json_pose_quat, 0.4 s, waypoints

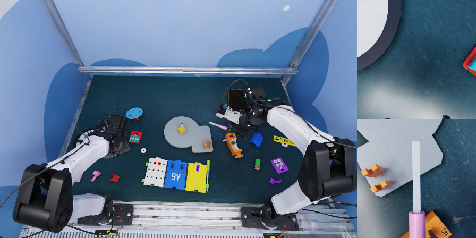R 324 -176 128, 21 41 -89, 91 -41 3, 12. L 255 306 63, 34 22 -91, 46 -89 -5, 38. Camera -123 27 847, 57 2 -82, 2 -100 0
{"right": {"position": [0.324, -0.176, 0.128], "rotation": [0.119, -0.814, -0.529, -0.208], "gripper": 0.012}, "left": {"position": [0.255, 0.306, 0.063], "rotation": [0.072, -0.952, -0.225, -0.193], "gripper": 0.038}}

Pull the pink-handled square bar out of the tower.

{"right": {"position": [0.373, -0.250, 0.067], "rotation": [0.106, -0.845, -0.486, -0.196], "gripper": 0.006}, "left": {"position": [0.296, 0.402, 0.092], "rotation": [0.143, -0.811, -0.528, -0.209], "gripper": 0.042}}
